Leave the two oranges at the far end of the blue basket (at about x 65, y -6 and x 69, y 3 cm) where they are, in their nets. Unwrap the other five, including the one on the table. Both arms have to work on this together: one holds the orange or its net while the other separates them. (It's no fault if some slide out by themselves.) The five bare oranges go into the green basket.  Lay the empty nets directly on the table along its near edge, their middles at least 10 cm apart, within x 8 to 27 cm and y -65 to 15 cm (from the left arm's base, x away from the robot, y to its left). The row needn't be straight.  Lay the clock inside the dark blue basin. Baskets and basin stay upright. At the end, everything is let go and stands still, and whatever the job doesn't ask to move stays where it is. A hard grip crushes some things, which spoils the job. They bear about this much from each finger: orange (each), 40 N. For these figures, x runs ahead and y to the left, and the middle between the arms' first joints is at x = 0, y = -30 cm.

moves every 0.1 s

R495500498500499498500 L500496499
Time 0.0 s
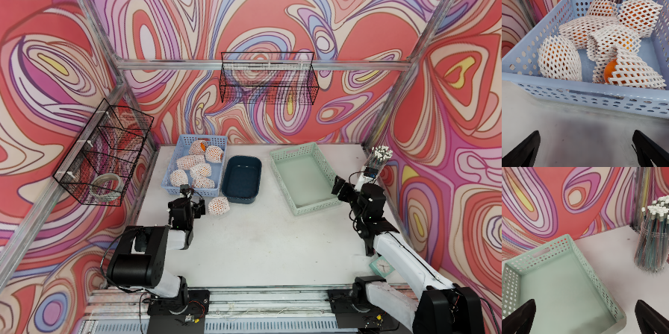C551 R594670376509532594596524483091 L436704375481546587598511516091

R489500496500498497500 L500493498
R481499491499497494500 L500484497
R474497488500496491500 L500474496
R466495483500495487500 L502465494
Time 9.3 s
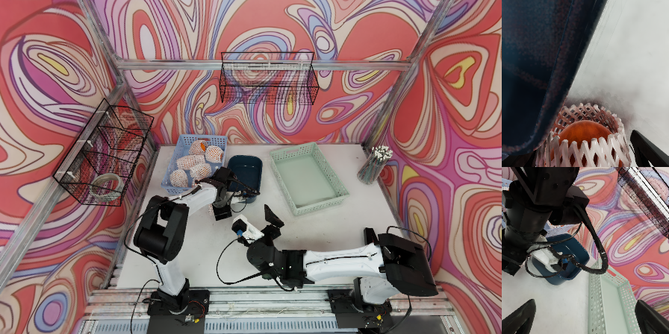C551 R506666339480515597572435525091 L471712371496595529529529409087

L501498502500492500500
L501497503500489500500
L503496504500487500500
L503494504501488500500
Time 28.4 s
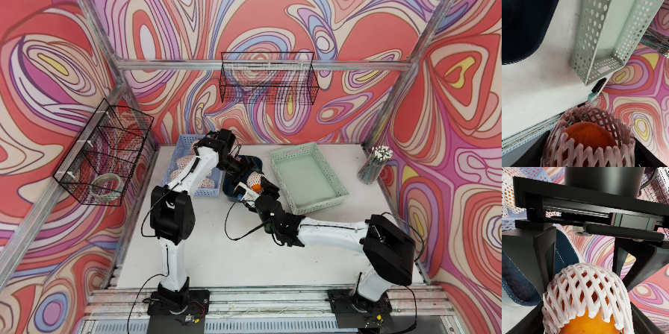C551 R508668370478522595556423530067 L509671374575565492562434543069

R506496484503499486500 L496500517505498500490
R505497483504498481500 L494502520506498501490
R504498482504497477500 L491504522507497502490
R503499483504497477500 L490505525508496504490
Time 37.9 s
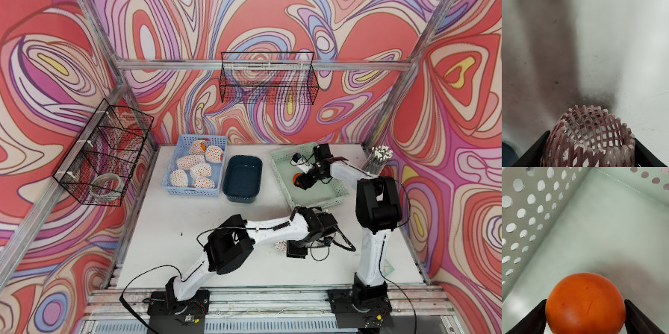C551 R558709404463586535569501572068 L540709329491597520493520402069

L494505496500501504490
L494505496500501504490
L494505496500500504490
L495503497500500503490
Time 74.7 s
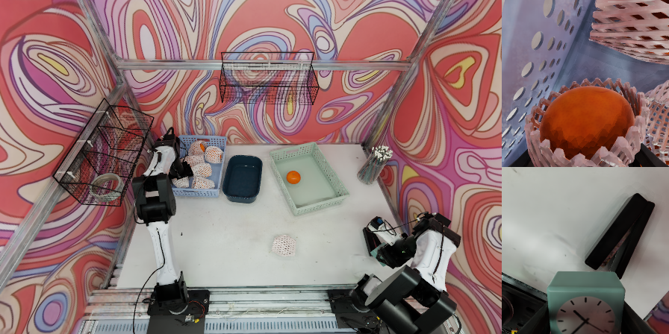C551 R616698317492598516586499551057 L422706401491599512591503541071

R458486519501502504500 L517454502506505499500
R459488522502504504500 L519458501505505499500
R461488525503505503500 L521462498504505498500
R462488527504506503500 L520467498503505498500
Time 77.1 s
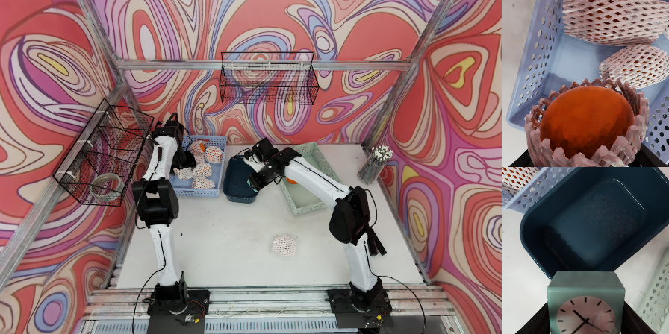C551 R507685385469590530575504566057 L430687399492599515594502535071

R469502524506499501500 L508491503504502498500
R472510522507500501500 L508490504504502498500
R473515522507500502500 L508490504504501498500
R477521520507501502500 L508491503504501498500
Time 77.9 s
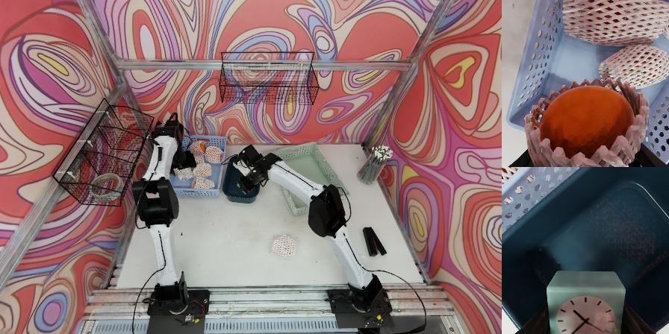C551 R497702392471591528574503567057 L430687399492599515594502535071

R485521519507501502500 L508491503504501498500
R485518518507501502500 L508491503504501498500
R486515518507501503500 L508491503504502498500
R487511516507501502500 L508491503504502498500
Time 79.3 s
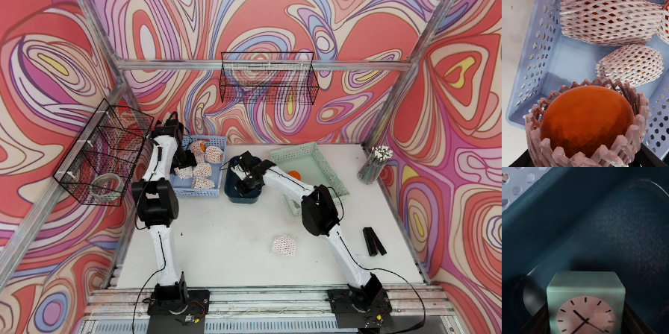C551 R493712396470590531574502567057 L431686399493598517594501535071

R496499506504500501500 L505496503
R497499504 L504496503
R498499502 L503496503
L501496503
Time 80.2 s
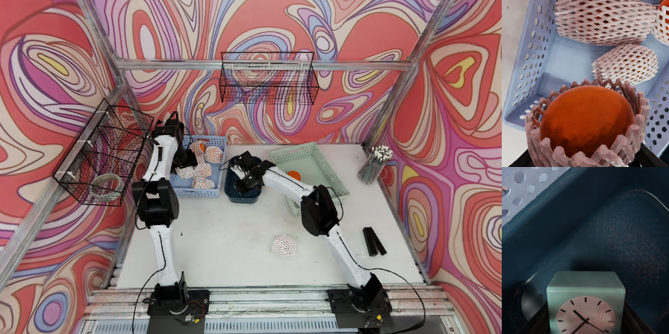C551 R492712397469589534575501567057 L432686400495598517594499534071

L500497502
L500497502
L500498501
hold
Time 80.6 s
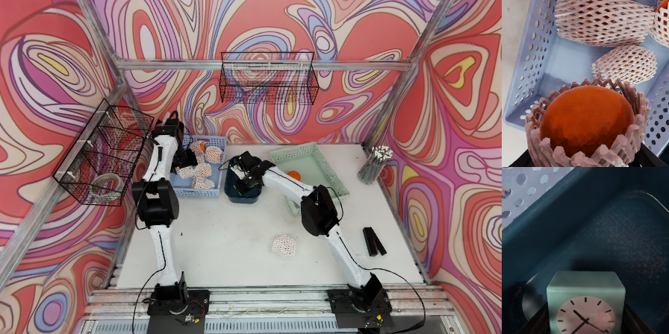C551 R492712397469589534575501567057 L432685400494598518594499534071

hold
R501501500499500500514 L500499501501500500490
R501501500499500500509
R501501500499500500505
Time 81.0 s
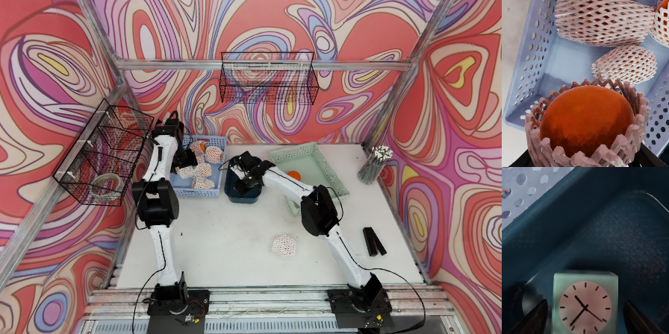C551 R492712397469589534575501567067 L432685400494598518594499534071

hold
hold
hold
hold
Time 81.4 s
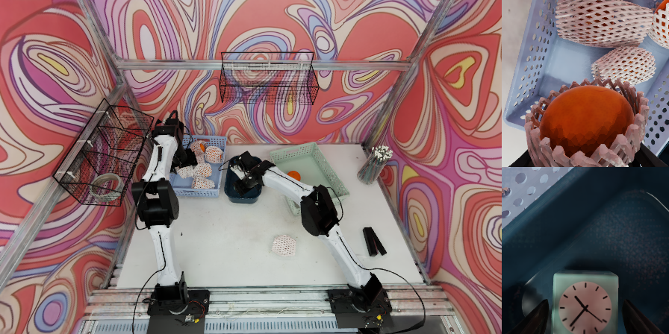C551 R492712397469589534575501567066 L432685400494598519594499534071

hold
hold
R502494499 L500502499
R503489497 L500502499
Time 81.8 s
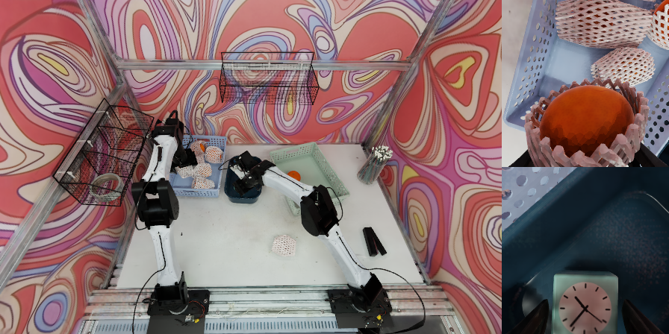C551 R492712398469589534575501567066 L432685400494598519594499534071

R505474494501500500500 L504500499501503500490
R508461491 L507499499503506499490
R513441486 L511497498505510499490
R516420481503500502500 L513495500507512498490
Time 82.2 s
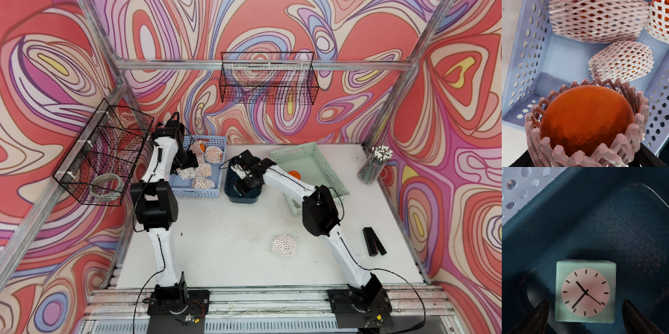C551 R494707395471590532575501567066 L434685398496598520595498530071

R515420480505505506500 L520492501513520498490
R515432479505509509500 L527491502517527497490
R514455479504514512500 L537489502523536497490
R509471483505517515500 L544484507529542497490
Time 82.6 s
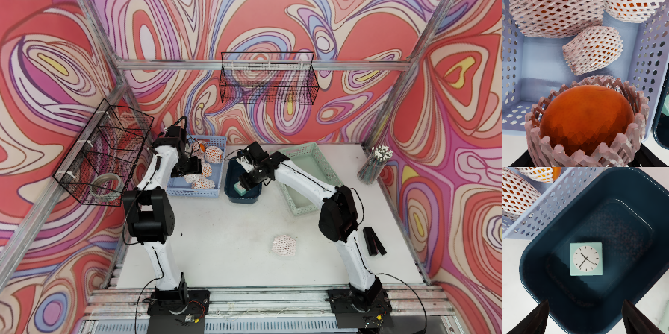C551 R500690388468588536579504561066 L442684393506595532600492505071

R506475486506520520505 L547482510533545499490
R504469488509522525505 L549481513536547500490
R504459488511524531506 L549480514538547502490
R503452489512526534500 L549479514540547503490
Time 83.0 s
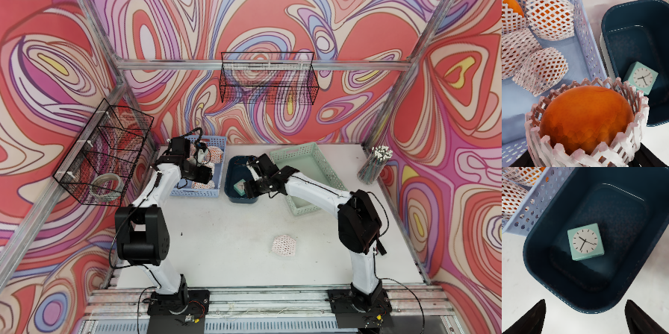C551 R505690381463582544588516544073 L455682391525583550592495461070

R504450487511527539505 L550477513542546504490
R505451486510527542500 L550474512544545505490
R509454482508527546506 L551472510546544506490
R510452480506528550500 L550471509547543506490
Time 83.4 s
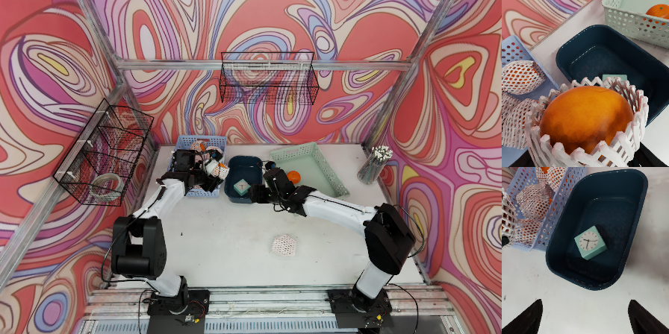C551 R509685372452566558587543523079 L469680389546565560568518429070

R511449478505526554506 L550470507549541507490
R512447478504525558500 L549469505550540507490
R513447479502522559505 L549468502552538507490
R514448479501520558500 L549467501554537507490
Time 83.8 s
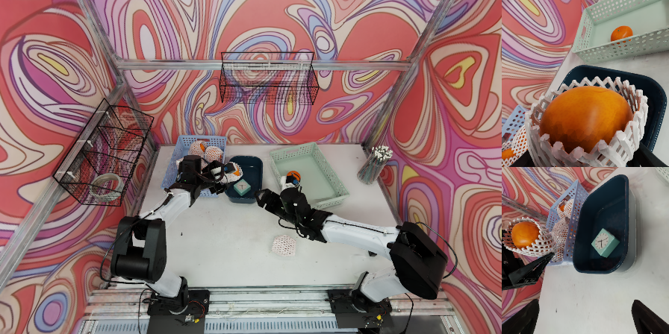C551 R514679363442543570562578503085 L483676388565544562538552423070

R513450481500516554500 L549468499555536507490
R513452482500513550500 L548473498555534507490
R512457486500510543500 L545480497553531507490
R512463488501508536500 L543486495551529507490
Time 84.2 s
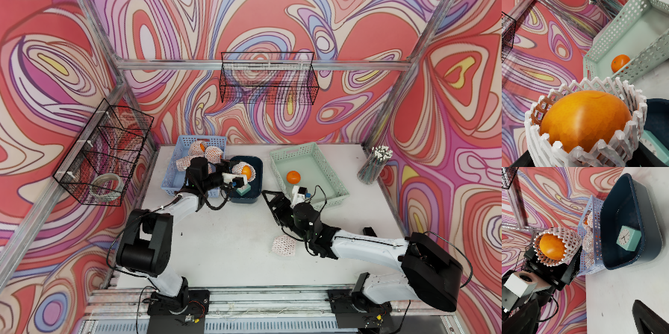C551 R517672357438521576527596495086 L497669387582521553512585449070

R511468491501506529505 L538486494547525506490
R511473491501504524505 L534487494544522505490
R509477493502503517500 L526488496536517503490
R507481494503502512500 L520489499530513502490
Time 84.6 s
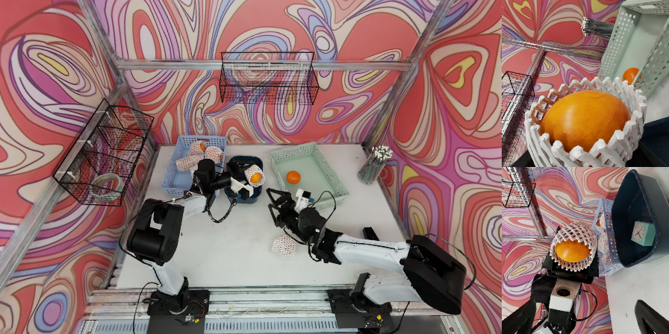C551 R518668356438512578510599493090 L506667384591508541500598481070

R506484495503502509500 L515490501525510501490
R506487496503501507500 L514492502521508501490
R506489496502501505500 L510497502515506500490
R506490496502501505500 L507500503510504500490
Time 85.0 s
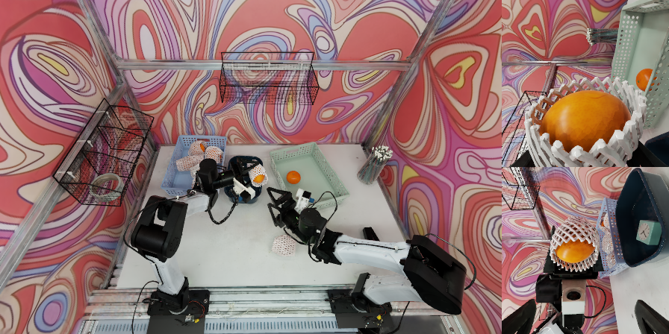C551 R518667356438510578507600493090 L509664383594502535498600499070

R506491496502501504500 L504502505506503500490
R506491496503501504500 L503504506504502500490
R506491496503501504500 L503505506
R506491496503501504500 L503505506
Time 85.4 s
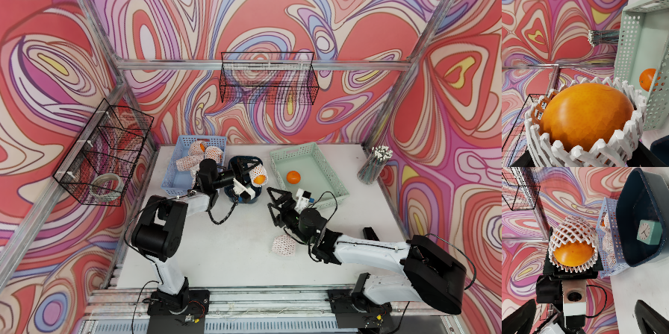C551 R518666356438509578506600493090 L509663383594501534498600502070

R506491496502501504500 L503506507
R506491496502501504500 L503506507
R506491496502501504500 L503506507
R506492496502501503500 L503506507
R506492496503501503500 L502506507
R506492496503501503500 L502505505
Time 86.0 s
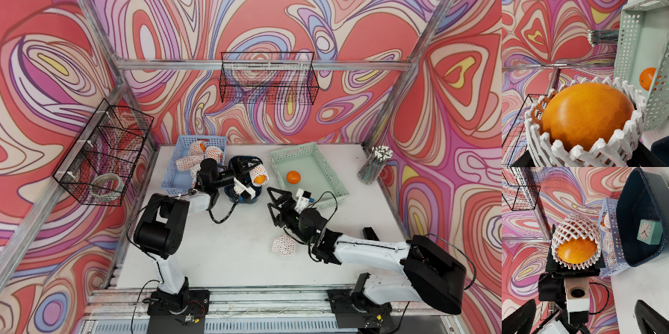C551 R518666356438509578506600493090 L510665384594501534498600503070

R506491496503501503500 L501503502
R506492496503501503500
R506492496503501503500
R506492496503501503500
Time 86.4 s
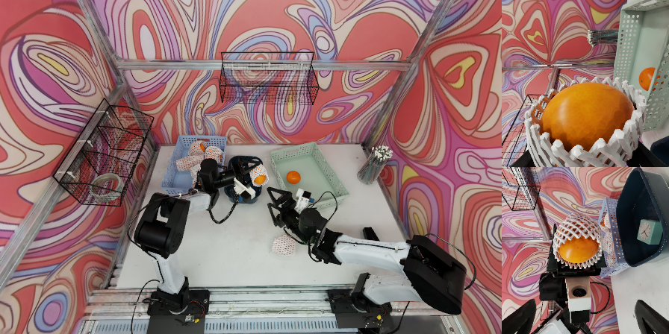C551 R518666356438509578506600493090 L510665384594501533498600503070

R506492496502501503500
R506492496503501503500
R505491496502501503500
R504493497502501503500
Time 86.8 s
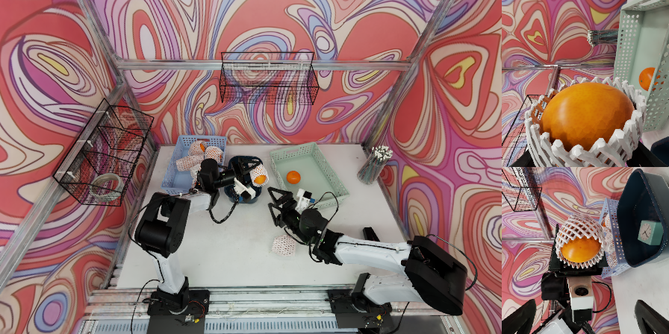C551 R519666356439508579505600493090 L510665384594501533498600503070

R504493497502501503500
R504494497502500503500
R504494497502500502500
R503494496
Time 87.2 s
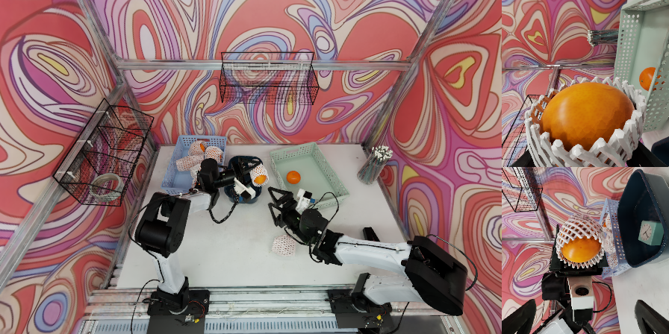C551 R519666356439508579505600493090 L510665384594500533498600504070

R503494497
R503494497
R502494500
R500494503502501502500
R496493512503502502500
R491493521503502502500
R487491531504503502500
R486487535506504502500
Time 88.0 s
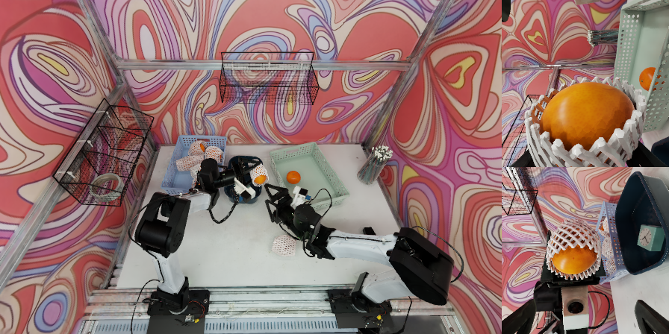C551 R516668362441510580506600493090 L510665384594500533498600504070

R490485525506502502500
R492486522505501502500
R494486521505500502500
R493488523504500502500
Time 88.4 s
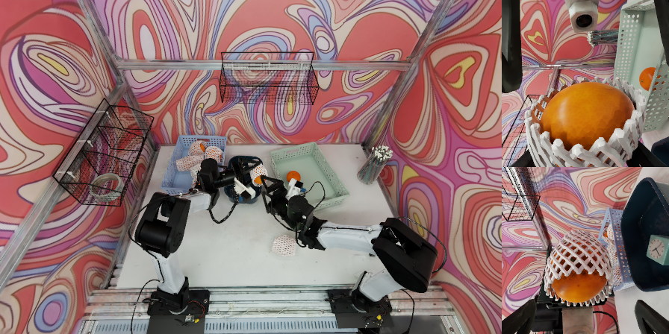C551 R513667370443508582506600495090 L510665384594500533498600504070

R493490520504499502500
R494490515503499502500
R495490512503499502500
R496490511503499502500
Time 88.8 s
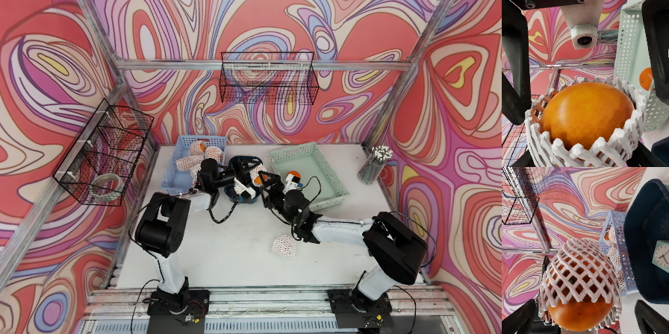C551 R511667375444507582505600495090 L510665384594500533498600504070

R497491510503499502500
R498492508503499501500
R497492508503499501500
R497491509503499502500
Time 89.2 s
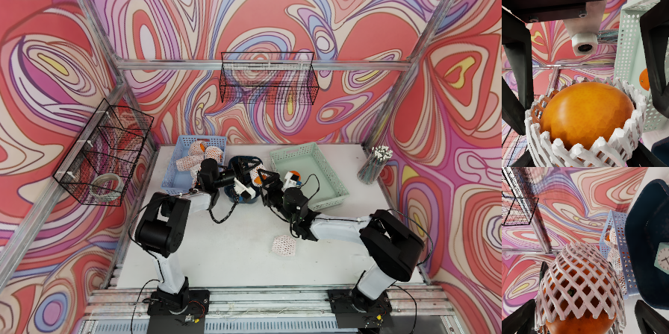C551 R510667377443507582505600495090 L510665384594500533498600504070

R498491508503499501500
R499492506503499501500
R499491503503499501500
R499492502503499501500
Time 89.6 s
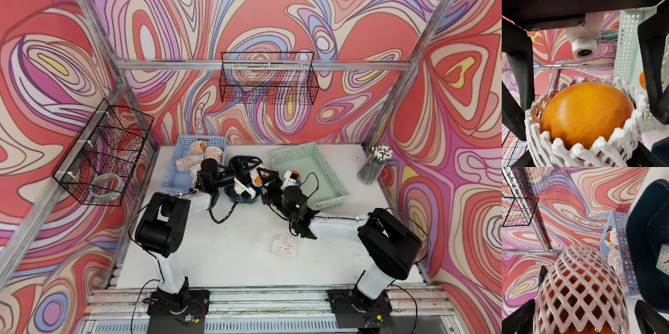C551 R510667378443507582505600495090 L510665384594500533498600504070

R499492502
R500492502
R500493503
R500492503
R500492502
R500492502
R500492502
R500492502
R500492502
R500493502
R500494502
R499496501
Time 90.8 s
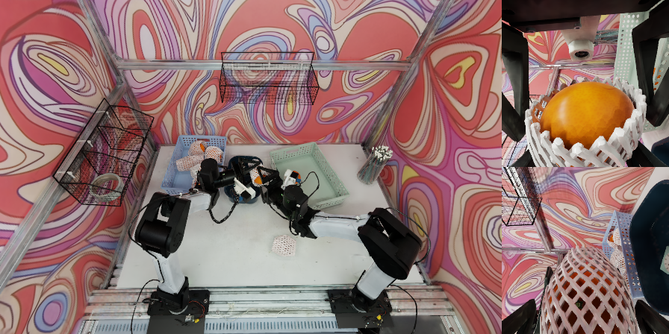C551 R510665378443505582505600497090 L510665384594500533498600504070

R499498501
hold
hold
hold
R500499500500500501495
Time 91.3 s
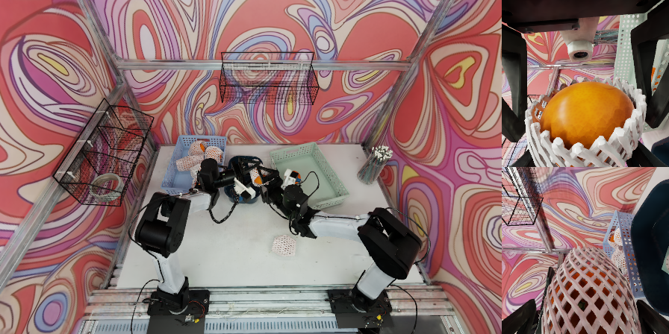C551 R510665379443505582504600498090 L510665384594500533498600504070

R500499500500500501495
R500499500500500500489
R500500500500500500489
R500500500500500500489
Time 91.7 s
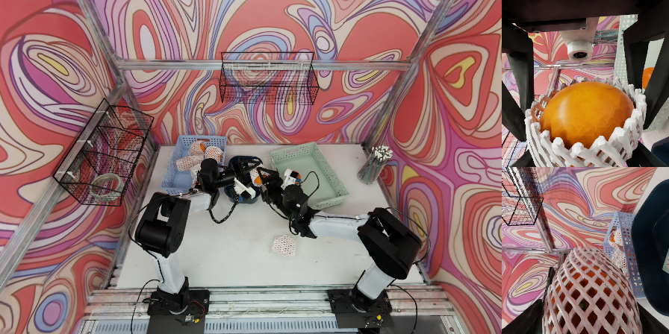C551 R510665379443504582504600498076 L510665384594500533498600504070

R500500500500500500489
R500500500500500500489
R500499500500500501489
R500498500500500501489
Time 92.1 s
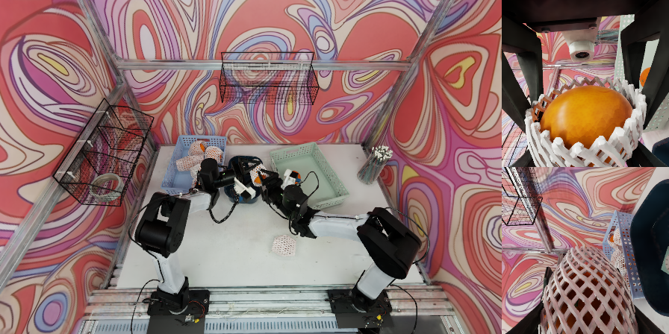C551 R510665379443505582505600497067 L510665384594500533498600504070

R500498500500500501495
R500498500500500501495
R500498500500500501495
R500498500500500501505
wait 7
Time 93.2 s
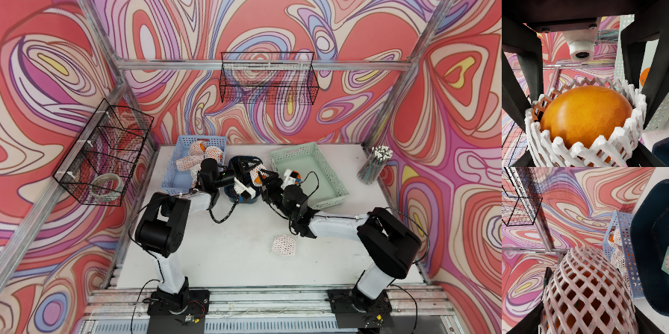C551 R510665379443505582504600497067 L510665384594500533498600504070

R500499500500500500524
R500499500500500500524
R500499500500500500516
R501501499
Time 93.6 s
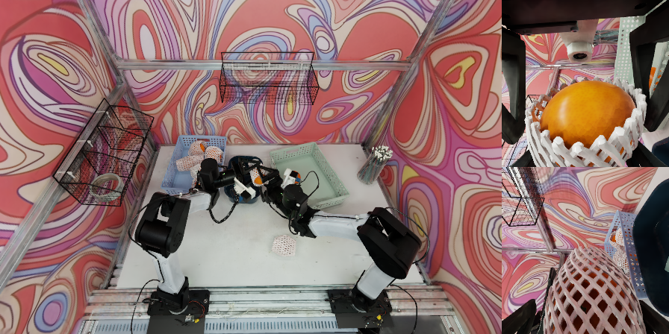C551 R509664379443504582503600498090 L510665384594500533498600504070

R501503499
R501503499
R501503499
R501503499
R502503498
R502503498
R502503497
R503503496
R503503496
R503503496
R503503496
R503503496
R503503496
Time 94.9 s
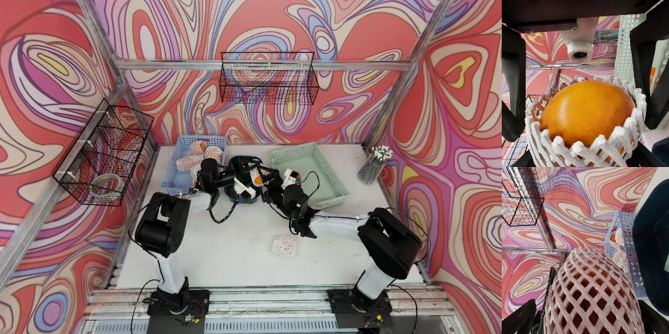C551 R510664379443504582503600498090 L510665384594500533498600504070

R502502497
R501502498
hold
R501502500
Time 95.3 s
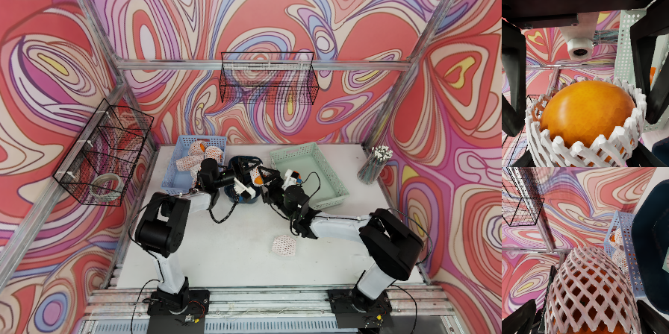C551 R510664378443504582503600498090 L510665384594500533498600504070

hold
R500501500500500499495
R500501500500500499495
R500502500500500499489
R500502500500500499489
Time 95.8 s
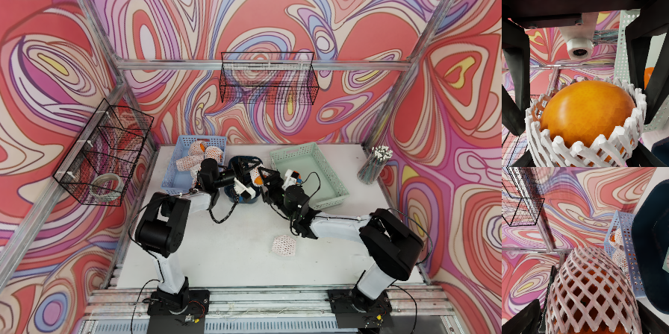C551 R510664378443504582503600498080 L510665384594500533498600504070

R500501500500500499489
R499501500500500499489
R499500500500500500489
R499499500501500500489
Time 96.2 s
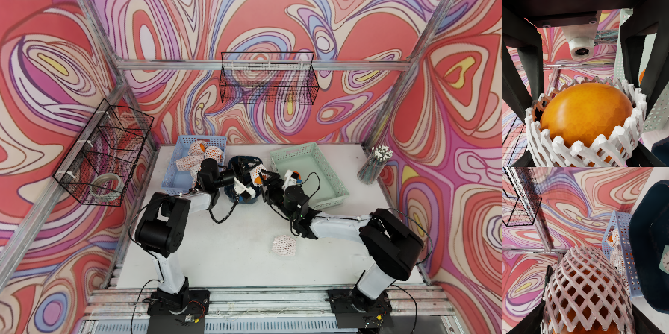C551 R511665378443505582504600497066 L510665384594500533498600504070

R500497500501500500489
R500497501501500500495
R499497501501500501495
R499497500501500501495
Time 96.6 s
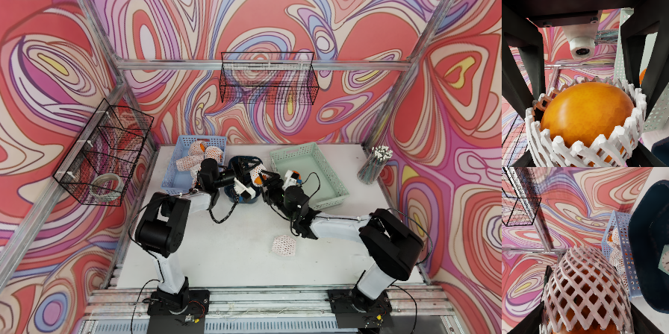C551 R511666378443506582505600497066 L510665384594500533498600504069

R499497500501500500505
R499497501
R500497501
R499496501
R499497501
R499496500
R499497501
R499497501
R500497501
R499496501
R499497500
R499496500
R499497501
R499497501
R499497501
R499497501
R499497501
R499497501
R499497501
R499497501
R499497501
R499497501
R499497501
R499497500
R499497500501505501500
R500497501501511501500
R500497502501515501500
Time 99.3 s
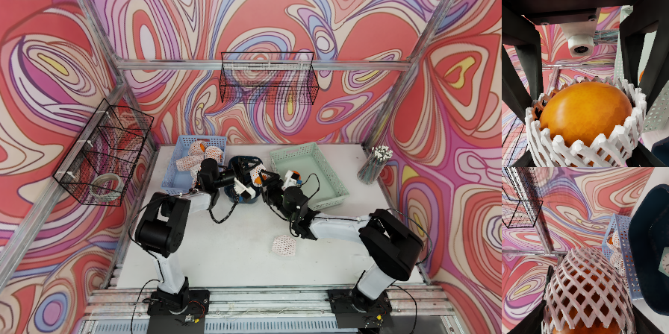C551 R511665378447505584505600497066 L510665384594500533498600504069

R501498502501518501500
R501499502500519505500 L500500501
R502499501500520510500
R502498499500515517500 L499501502
